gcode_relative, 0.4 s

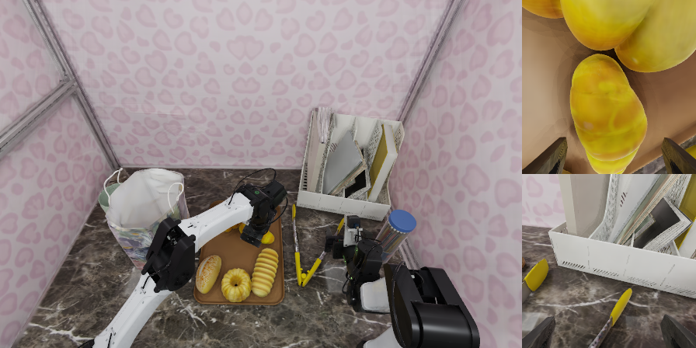R 375 -322 97, 97 1 -25, 3 -100 7, 93. L 403 -57 40, 25 -5 -97, 86 -45 25, 87. Camera -91 -45 810, 71 -1 -71, 0 -100 2

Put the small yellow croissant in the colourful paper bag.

T2 G91 G1 X0.5 Y0.2 Z-0.5 A0.3 B-0.1 C0.3 S87.6
